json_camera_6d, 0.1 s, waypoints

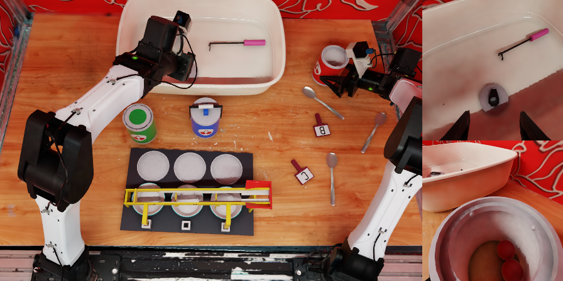R 345 -207 975, -78 -39 48, 58 -74 35, 76. L -78 -217 883, 26 -33 90, 91 40 -12, 52. Camera 860, 3 -37 -93
{"right": {"position": [0.345, -0.207, 0.975], "rotation": [-0.219, -0.554, -0.803, 0.582, -0.735, 0.348], "gripper": 0.076}, "left": {"position": [-0.078, -0.217, 0.883], "rotation": [0.326, -0.852, -0.410, 0.907, 0.403, -0.117], "gripper": 0.052}}

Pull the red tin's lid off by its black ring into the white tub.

{"right": {"position": [0.342, -0.203, 0.981], "rotation": [-0.217, -0.532, -0.819, 0.562, -0.754, 0.341], "gripper": 0.035}, "left": {"position": [-0.078, -0.217, 0.883], "rotation": [0.329, -0.852, -0.407, 0.905, 0.407, -0.120], "gripper": 0.052}}
